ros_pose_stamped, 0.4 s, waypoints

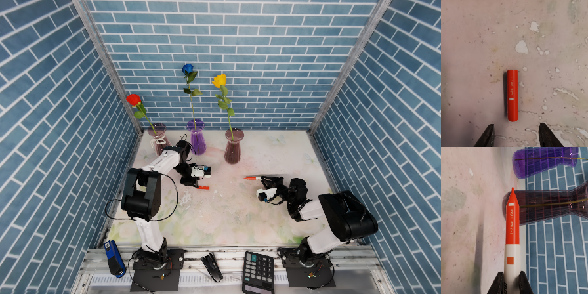R 330 -168 89, 73 63 -26, 33 1 94, 14. L 325 166 71, -6 -42 -90, -100 9 3, 40. Camera -125 65 888, 64 -2 -77, -1 -100 1
right_pose: {position: {x: 0.3300, y: -0.1678, z: 0.0887}, orientation: {x: 0.406, y: 0.682, z: 0.576, w: 0.196}}
right_gripper: {position: 0.0142}
left_pose: {position: {x: 0.3249, y: 0.1664, z: 0.0709}, orientation: {x: 0.661, y: -0.718, z: 0.138, w: 0.169}}
left_gripper: {position: 0.0403}

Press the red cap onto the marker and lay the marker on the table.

right_pose: {position: {x: 0.3300, y: -0.1677, z: 0.0887}, orientation: {x: 0.406, y: 0.682, z: 0.576, w: 0.196}}
right_gripper: {position: 0.0000}
left_pose: {position: {x: 0.3249, y: 0.1543, z: 0.0136}, orientation: {x: 0.662, y: -0.718, z: 0.138, w: 0.168}}
left_gripper: {position: 0.0391}
